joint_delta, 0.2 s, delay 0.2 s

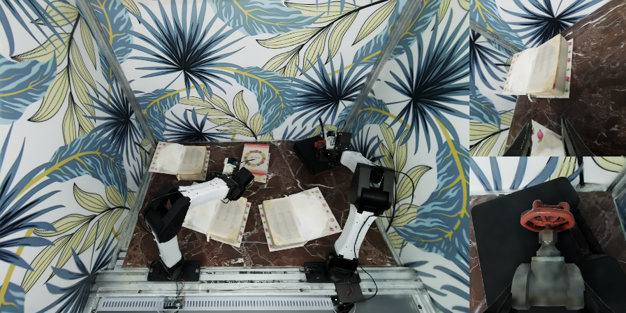R joints -13 116 84 -15 -9 -7, 532 -401 91, 67 -1 -74, -3 -100 -2, 58. L joints -45 101 66 -35 -65 -19, 363 163 145, 73 54 -41, 13 -71 -70, 32. Camera -140 45 879, 64 3 -77, 1 -100 -3

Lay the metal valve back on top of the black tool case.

R502516478614492499459 L500500500500500500501
